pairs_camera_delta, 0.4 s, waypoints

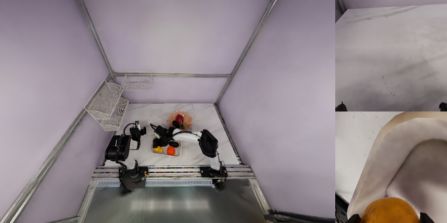R -88 290 827, -48 63 60, 81 5 59, 60. L -277 153 950, -14 -41 90, 99 -2 15, 93. Camera 890, 2 -64 -77

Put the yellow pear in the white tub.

R: position x=-5 y=+17 z=+19 rotation rx=+0.1 ry=+1.0 rz=-0.4 grip=-5 | L: position x=+0 y=+0 z=+0
